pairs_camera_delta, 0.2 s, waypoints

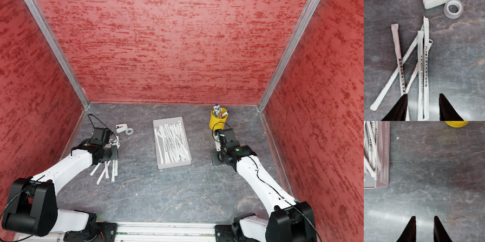R 164 162 850, -10 19 98, 98 -14 13, 20. L -345 161 906, -9 19 98, 99 -12 11, 40. Camera 894, 1 -63 -78

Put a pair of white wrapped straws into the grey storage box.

R: rotation rx=+0.1 ry=+0.1 rz=+0.0 grip=+1 | L: position x=+3 y=+12 z=+22 rotation rx=+0.2 ry=+0.0 rz=+0.0 grip=-9
